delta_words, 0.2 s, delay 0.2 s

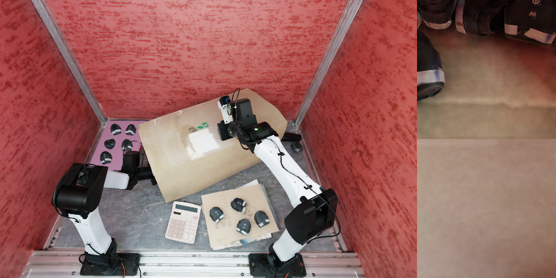R 63 583 550, -33 62 71, 91 1 42, 0. L -175 829 496, 81 43 40, 46 -3 -89, 36. Camera 878, 1 77 64, 100 -1 0

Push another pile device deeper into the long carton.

R right 1 down 13 near 2 tipnear 3 tipright 1 L left 53 down 14 away 50 ccw 20 tipleft 2 close 1
